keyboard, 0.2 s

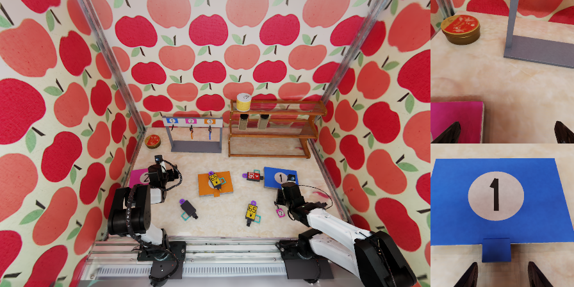R 353 854 381, 14 72 68, 98 -2 -18, 52. L -266 821 509, -5 49 87, 99 -10 11, 95. Camera 889, 0 77 64, 100 0 0

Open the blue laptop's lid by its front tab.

R> d1 f3 w4 x1
